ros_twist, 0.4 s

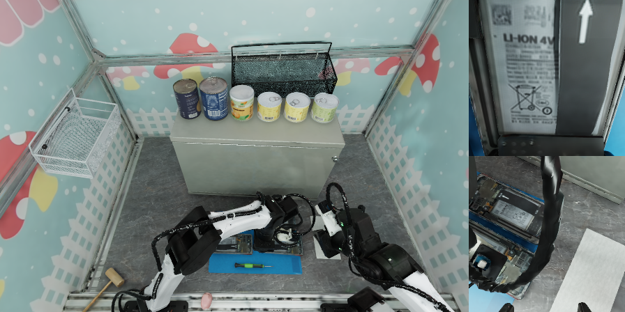R 206 -208 165, 59 27 -76, 42 -91 0, 40. L 222 -33 26, 0 5 -100, -100 5 0, 57. Camera -91 35 908, 62 3 -78, 2 -100 -3

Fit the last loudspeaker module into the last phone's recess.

right_twist: {linear: {x: 0.000, y: 0.000, z: 0.000}, angular: {x: 0.00, y: 0.00, z: 0.00}}
right_gripper: {position: 0.040}
left_twist: {linear: {x: 0.001, y: 0.001, z: -0.001}, angular: {x: 0.01, y: -0.01, z: -0.02}}
left_gripper: {position: 0.053}
